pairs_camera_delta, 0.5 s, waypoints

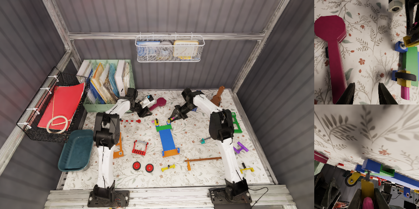R 100 97 995, -69 59 41, 52 81 -28, 17. L -53 51 1017, 66 27 70, 42 64 -65, 33. Camera 894, 0 -63 -78

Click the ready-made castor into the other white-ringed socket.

R: position x=-1 y=-5 z=-6 rotation rx=+0.7 ry=-0.3 rz=+0.3 grip=-17 | L: grip=-1
